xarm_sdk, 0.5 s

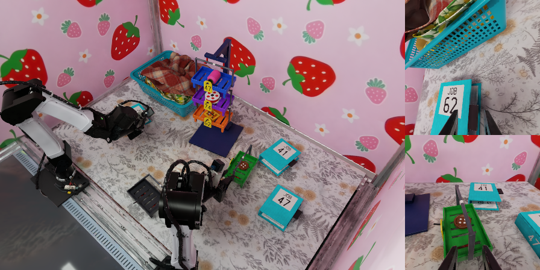R 345 -193 96, 98 -10 -19, -10 -100 2, 29. L 329 238 91, 82 27 -51, -11 -79 -60, 29. Camera -173 -534 1025, 49 43 -76, 65 -76 -1
right.set_servo_cartesian([345.0, -193.0, 95.7, 173.0, -79.1, 1.4])
right.set_gripper_position(258)
left.set_servo_cartesian([329.0, 238.1, 91.4, -130.2, -38.3, -44.1])
left.set_gripper_position(260)

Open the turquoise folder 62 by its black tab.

right.set_servo_cartesian([344.2, -194.9, 98.6, 177.9, -79.4, -4.1])
right.set_gripper_position(268)
left.set_servo_cartesian([324.3, 247.0, 77.0, -125.7, -30.3, -47.3])
left.set_gripper_position(252)
